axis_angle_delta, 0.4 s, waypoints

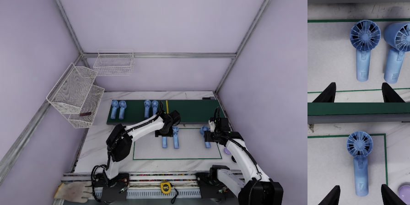R 233 -320 104, 42 -5 -91, -3 -100 4, 62. L 243 -12 113, 12 -5 -99, -3 -100 5, 63. Camera -118 64 894, 63 -1 -78, -1 -100 1

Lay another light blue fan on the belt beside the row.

right position: -1.6 -0.4 -1.5; rotation: 0.50 0.72 0.48 4.0; gripper: 6.3
left position: -0.5 -0.8 -1.6; rotation: 0.99 0.10 0.08 1.9; gripper: 6.4
